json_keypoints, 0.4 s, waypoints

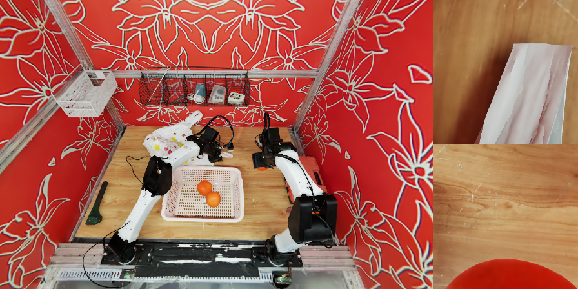R 359 -273 162, 42 3 -90, 12 -99 2, 69. L 496 -77 36, 33 -47 -82, -94 -15 -30, 57. Camera -139 -67 871, 65 1 -76, 1 -100 0
{"right": {"points": [308.4, -276.8, 270.9, 353.8, -228.7, 161.3, 364.8, -317.4, 163.4]}, "left": {"points": [456.5, -20.4, 134.0, 460.2, -82.2, 24.3, 532.6, -71.0, 47.3]}}

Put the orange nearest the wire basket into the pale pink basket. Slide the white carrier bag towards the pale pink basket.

{"right": {"points": [290.0, -268.5, 281.2, 339.3, -219.8, 174.5, 349.4, -303.7, 174.3]}, "left": {"points": [457.9, -38.0, 126.5, 466.8, -104.6, 20.7, 534.4, -92.4, 43.5]}}
